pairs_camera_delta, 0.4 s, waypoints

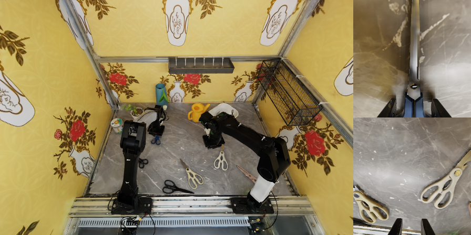R 194 170 829, 2 64 77, 99 -14 9, 20. L -133 127 1026, 1 64 77, 97 17 -15, 39. Camera 888, -1 -63 -77

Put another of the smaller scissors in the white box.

R: position x=+0 y=+0 z=+0 grip=+1 | L: position x=+0 y=+4 z=+3 rotation rx=-0.7 ry=-0.6 rz=-0.3 grip=-1
